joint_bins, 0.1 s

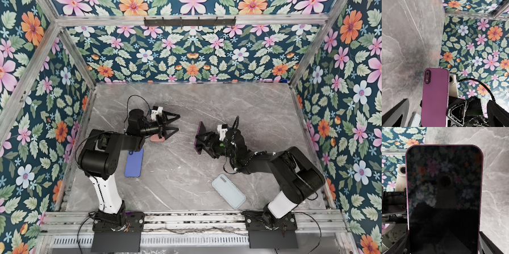R joints 31 95 31 39 -25 76, 316 -34 103, 48 79 -39, -17 -35 -92, 72. L joints -11 111 47 48 59 -80, 395 77 135, 31 -94 -15, 11 -13 99, 94. Camera -121 10 970, 51 0 -86, -1 -100 -1

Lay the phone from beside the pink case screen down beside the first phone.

130 132 129 132 129 131 148 128 129 129 131 129 126 254
